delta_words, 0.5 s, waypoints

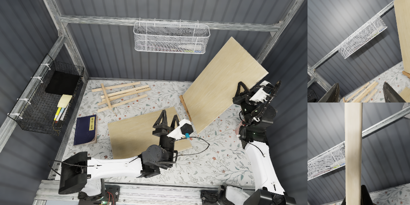R 393 564 484, -3 -14 99, 88 47 10, 9. L 67 582 337, 13 -15 98, 80 60 -1, 56. Camera 953, 0 82 57, 100 -1 0

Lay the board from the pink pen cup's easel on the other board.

R left 3 up 43 near 45 tipaway 3 cw 6 tipleft 4 close 9 L right 44 down 23 near 20 tipnear 3 cw 4 tipleft 2 open 1
